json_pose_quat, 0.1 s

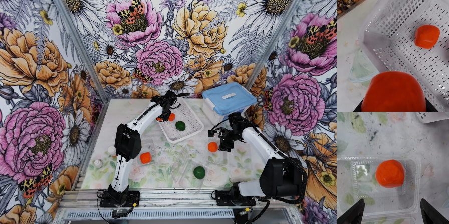R 273 -261 110, 18 22 -96, 96 -25 12, 78. L 448 104 160, 45 17 -88, -30 -90 -32, 63. Camera -133 58 886, 64 -1 -77, -1 -100 1
{"right": {"position": [0.273, -0.261, 0.110], "rotation": [0.032, -0.779, -0.611, -0.139], "gripper": 0.078}, "left": {"position": [0.448, 0.104, 0.160], "rotation": [0.129, -0.951, 0.184, -0.213], "gripper": 0.063}}

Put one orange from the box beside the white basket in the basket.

{"right": {"position": [0.263, -0.259, 0.111], "rotation": [0.047, -0.766, -0.627, -0.137], "gripper": 0.079}, "left": {"position": [0.490, 0.068, 0.163], "rotation": [0.124, -0.921, 0.253, -0.268], "gripper": 0.032}}
